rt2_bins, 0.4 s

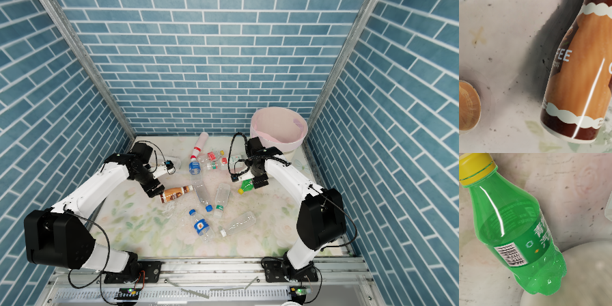R 363 -184 126, 30 2 -95, 90 32 29, 95. L 315 266 125, 21 -4 -98, -76 -64 -14, 95. Camera -55 -60 797, 64 -1 -77, -1 -100 1

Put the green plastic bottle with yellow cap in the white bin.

0 136 137 129 109 144 164 0 125 125 131 132 146 111 0
